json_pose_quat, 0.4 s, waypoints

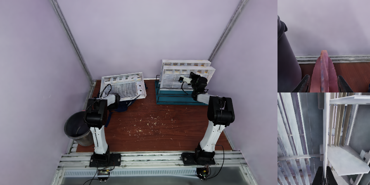R 590 -369 230, 100 -6 0, 0 0 100, 3. L 338 427 118, 4 96 -28, 100 -4 0, 41. Camera -116 77 861, 63 0 -78, -1 -100 -1
{"right": {"position": [0.590, -0.369, 0.230], "rotation": [0.512, 0.516, 0.486, 0.485], "gripper": 0.003}, "left": {"position": [0.338, 0.427, 0.118], "rotation": [0.416, -0.578, -0.552, -0.433], "gripper": 0.041}}

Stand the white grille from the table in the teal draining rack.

{"right": {"position": [0.590, -0.367, 0.229], "rotation": [0.510, 0.517, 0.488, 0.484], "gripper": 0.034}, "left": {"rotation": [0.417, -0.578, -0.552, -0.434], "gripper": 0.042}}
